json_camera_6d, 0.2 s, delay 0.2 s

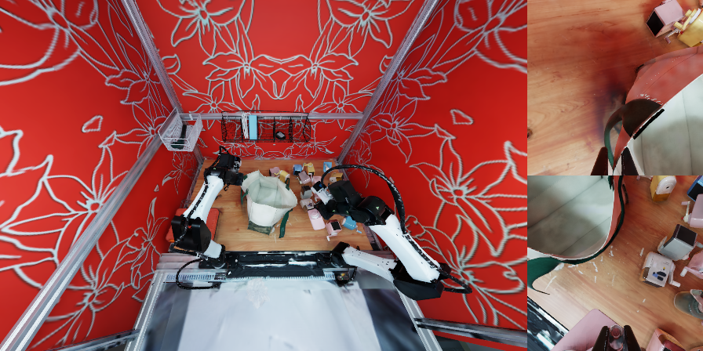R 247 141 682, -34 15 93, 81 -46 37, 10. L -137 26 839, 24 14 96, 96 11 -26, 10. Camera 879, 1 -64 -77
{"right": {"position": [0.247, 0.141, 0.682], "rotation": [-0.481, -0.876, -0.035, 0.807, -0.458, 0.372], "gripper": 0.010}, "left": {"position": [-0.137, 0.026, 0.839], "rotation": [0.143, -0.984, 0.111, 0.960, 0.111, -0.257], "gripper": 0.010}}

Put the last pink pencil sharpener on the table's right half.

{"right": {"position": [0.300, 0.178, 0.763], "rotation": [-0.247, -0.946, -0.212, 0.921, -0.297, 0.251], "gripper": 0.000}, "left": {"position": [-0.190, 0.009, 0.848], "rotation": [0.040, -0.990, 0.137, 0.984, 0.015, -0.180], "gripper": 0.000}}
